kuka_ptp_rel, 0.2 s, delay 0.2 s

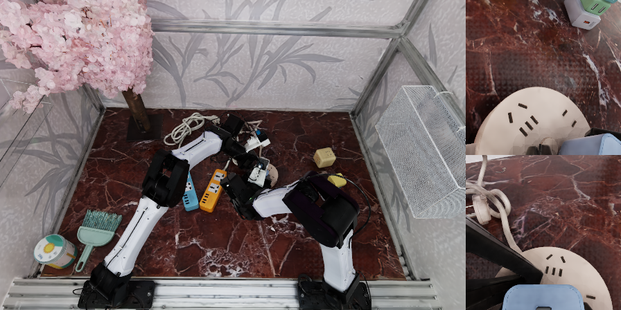R joints 47 116 53 10 61 49, 377 -119 54, 83 -39 -40, -42 -91 1, 42. L joints -32 154 131 -41 54 24, 417 -120 48, -22 -82 -53, -86 -9 50, 0. Camera -94 1 854, 57 -2 -82, 0 -100 2

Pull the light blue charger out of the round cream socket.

R: GRIP(28.2)
L: PTP_REL {A1 -0.20, A2 -0.30, A3 0.28, A4 -0.18, A5 0.38, A6 0.11}
